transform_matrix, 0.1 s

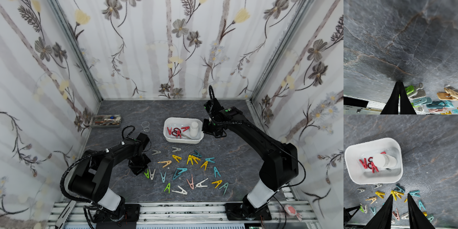R 349 -142 164, 31 11 -95, -19 -97 -17, 29. L 194 206 16, -13 -12 -98, 66 -76 0, 3. Camera -127 56 891, 64 -1 -77, -1 -100 0
right matrix: 0.932 -0.194 0.306 0.349 -0.236 -0.966 0.106 -0.142 0.275 -0.171 -0.946 0.164; gripper: 0.029
left matrix: 0.744 0.655 -0.132 0.194 0.645 -0.755 -0.115 0.206 -0.175 0.000 -0.985 0.016; gripper: 0.003

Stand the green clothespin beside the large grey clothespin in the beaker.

right matrix: 0.905 -0.267 0.331 0.342 -0.308 -0.948 0.078 -0.178 0.292 -0.173 -0.941 0.163; gripper: 0.030
left matrix: 0.746 0.653 -0.130 0.194 0.643 -0.757 -0.115 0.206 -0.174 0.002 -0.985 0.037; gripper: 0.000
